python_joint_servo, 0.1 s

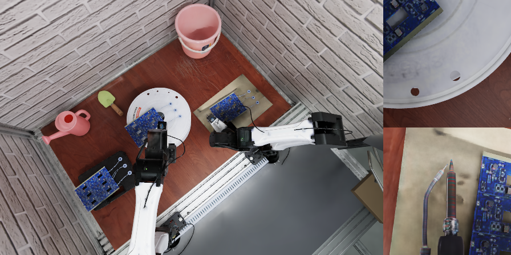R joints 51 72 31 -30 32 36, 216 -186 54, 57 -14 -81, 8 -97 22, 30. L joints -41 91 81 -61 -1 0, 273 72 182, 26 -22 -94, -65 -76 0, 40. Camera 145 41 918, 17 -14 -98, -63 -78 0
right.servo_j([0.890, 1.252, 0.534, -0.527, 0.559, 0.635])
right.gripper.move(0.030)
left.servo_j([-0.712, 1.580, 1.422, -1.056, -0.012, -0.001])
left.gripper.move(0.040)

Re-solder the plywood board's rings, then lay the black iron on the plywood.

right.servo_j([0.960, 1.327, 0.456, -0.267, 0.757, 0.738])
right.gripper.move(0.000)
left.gripper.move(0.039)
